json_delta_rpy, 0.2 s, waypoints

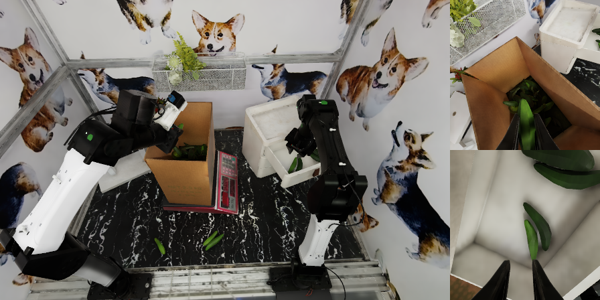R 375 -331 239, 16 -1 -99, -68 -72 -11, 29. L 330 81 422, 72 -37 -59, -59 -78 -22, 19. Camera -122 -47 854, 65 -2 -76, -4 -100 -1

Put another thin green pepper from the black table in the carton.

{"right": {"position": {"x": -7.8, "y": -2.7, "z": -0.1}, "rotation": {"roll": 0.0, "pitch": 1.6, "yaw": -1.0}}, "left": {"position": {"x": -1.3, "y": 1.3, "z": 19.8}, "rotation": {"roll": -2.6, "pitch": -2.8, "yaw": 0.6}, "grip": 0.16}}
